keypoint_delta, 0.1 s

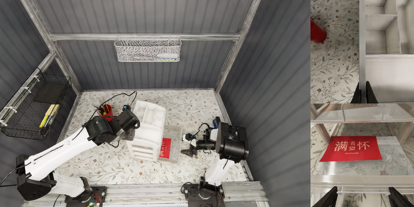R 157 858 364, -89 44 15, 18 3 98, 74. L -137 629 348, 10 83 55, 98 0 -19, 9. Camera 886, -1 77 63, 100 1 0

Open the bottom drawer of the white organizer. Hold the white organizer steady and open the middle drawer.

R510498497499505477504502521 L499498499492500503503500500
